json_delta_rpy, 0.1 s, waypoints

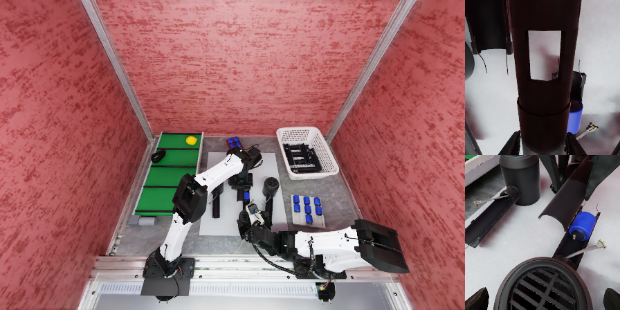R 179 -18 93, 76 40 -51, 47 -88 1, 89. L 315 12 101, 2 -3 -100, -3 -100 3, 34. Camera -119 57 893, 63 0 -78, 0 -100 1

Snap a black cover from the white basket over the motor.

{"right": {"position": {"x": 9.3, "y": 6.6, "z": -32.6}, "rotation": {"roll": -0.2, "pitch": 0.6, "yaw": 0.5}, "grip": 1.00}, "left": {"position": {"x": -9.0, "y": -33.5, "z": -11.9}, "rotation": {"roll": -1.2, "pitch": -0.5, "yaw": 0.6}, "grip": 0.00}}
